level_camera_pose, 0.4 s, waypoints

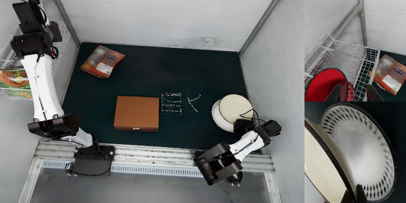R 443 836 307, 3 77 64, -8 64 -76, 6. L -410 466 559, -39 47 79, 92 18 34, 36. Camera 927, 1 89 46, 100 -1 0
R611709327503577564492564424006 L397617390461547579592518534036

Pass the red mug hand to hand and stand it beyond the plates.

R609713325499579561489561421000 L391621393458555572590515541036
